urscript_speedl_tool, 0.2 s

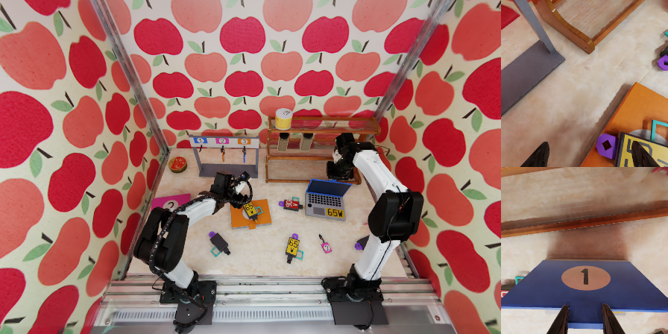R 366 726 544, 2 97 25, 99 1 -15, 30. L -39 789 507, 48 68 55, 68 10 -72, 71. Camera 889, 0 77 64, 100 0 0

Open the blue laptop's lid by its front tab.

speedl(in_tool([0.002, 0.002, 0.000, 0.01, 0.01, -0.03]), a=5) # right
rq_move(203) # right
speedl(in_tool([0.054, 0.075, 0.063, -0.35, -0.12, 0.35]), a=5) # left
rq_move(66) # left
